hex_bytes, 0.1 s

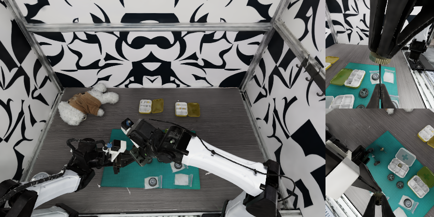R -77 634 314, -42 82 39, 67 -1 74, 7. L -87 705 316, 99 9 12, 12 -3 -99, 1. Camera 892, 1 79 62, 100 -2 0

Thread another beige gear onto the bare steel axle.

7F780280F80972E802F1C800800800800800800FFF
